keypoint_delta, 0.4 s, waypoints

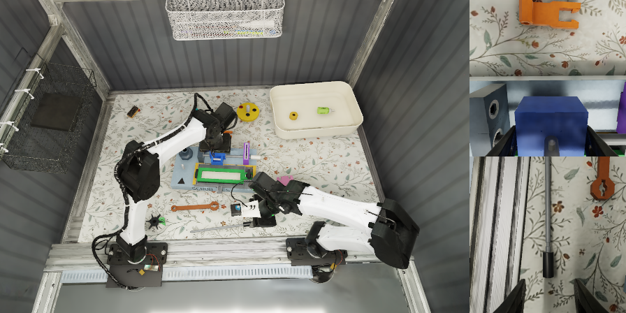R 34 890 274, -47 88 -4, -13 -2 99, 49. L -87 869 542, 3 97 25, 100 -1 -7, 60. Camera 959, -2 86 50, 100 3 0

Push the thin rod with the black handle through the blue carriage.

R492547499497497493494498501 L500500500495500501504500500
